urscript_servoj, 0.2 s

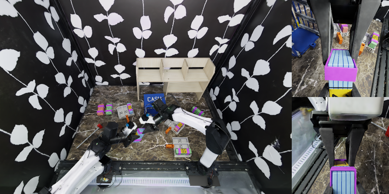R joints 45 100 76 -38 -58 -51, 179 71 182, -42 78 -47, 90 41 -11, 31. L joints -30 33 24 -23 34 10, 156 109 161, 34 -83 -45, -88 -45 16, 26. Camera -134 55 883, 64 0 -77, 1 -100 1
servoj([0.7933, 1.7514, 1.3235, -0.6684, -1.0090, -0.8965]) # right
rq_move(171) # right
servoj([-0.5201, 0.5826, 0.4157, -0.4052, 0.5947, 0.1698]) # left
rq_move(185) # left

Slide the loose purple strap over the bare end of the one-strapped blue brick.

servoj([0.8129, 1.7798, 1.3024, -0.6162, -1.0434, -0.8757]) # right
rq_move(214) # right
servoj([-0.5201, 0.5826, 0.4157, -0.4040, 0.5947, 0.1698]) # left
rq_move(228) # left
